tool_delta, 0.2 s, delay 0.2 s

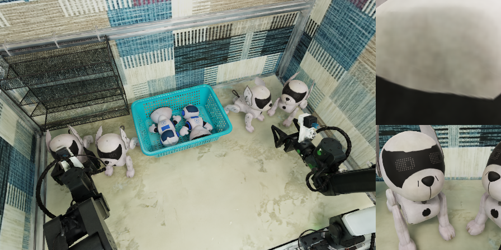R 357 686 477, -35 9 93, 94 6 35, 92. L -393 718 361, -57 19 80, 81 -2 58, 91. Camera 823, 0 82 57, 100 -1 0

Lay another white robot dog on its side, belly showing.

R500500500500500500500 L498497502500499500476
